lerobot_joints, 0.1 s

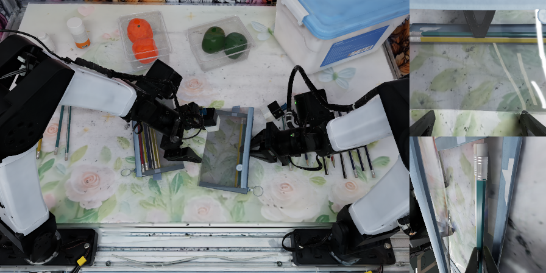R joints 13 97 23 12 -50 36, 227 -120 14, 13 81 -57, -9 -56 -82, 6. L joints -36 112 54 -8 39 53, 245 -9 14, -11 -68 -72, -99 16 0, 90. Camera -119 -8 704, 48 -2 -88, 0 -100 2
{"right_j1.pos": 13.4, "right_j2.pos": 96.6, "right_j3.pos": 23.0, "right_j4.pos": 12.0, "right_j5.pos": -49.8, "right_j6.pos": 36.4, "right_grip.pos": 6, "left_j1.pos": -36.4, "left_j2.pos": 111.6, "left_j3.pos": 54.0, "left_j4.pos": -8.3, "left_j5.pos": 38.6, "left_j6.pos": 53.4, "left_grip.pos": 95}

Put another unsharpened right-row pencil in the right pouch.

{"right_j1.pos": 13.3, "right_j2.pos": 94.0, "right_j3.pos": 24.7, "right_j4.pos": 4.0, "right_j5.pos": -47.0, "right_j6.pos": 34.2, "right_grip.pos": 0, "left_j1.pos": -36.4, "left_j2.pos": 111.6, "left_j3.pos": 54.0, "left_j4.pos": -8.3, "left_j5.pos": 38.6, "left_j6.pos": 53.4, "left_grip.pos": 96}
